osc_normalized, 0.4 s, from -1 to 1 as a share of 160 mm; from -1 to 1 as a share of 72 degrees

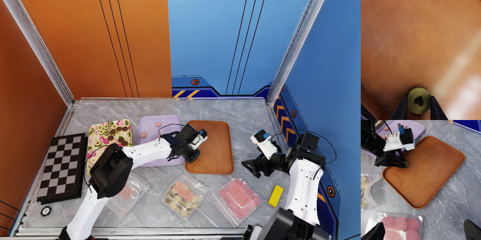R 271 -331 192, 57 51 -64, 66 -76 -1, 93. L 386 -125 25, 34 -42 -84, -78 -63 0, 27. Camera -128 -62 881, 64 0 -77, 0 -100 -1

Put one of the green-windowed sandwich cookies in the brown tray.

[0.000, 0.000, 0.000, 0.000, 0.000, 0.000, -0.99, -0.001, 0.002, 0.001, -0.004, 0.000, 0.003, 0.21]
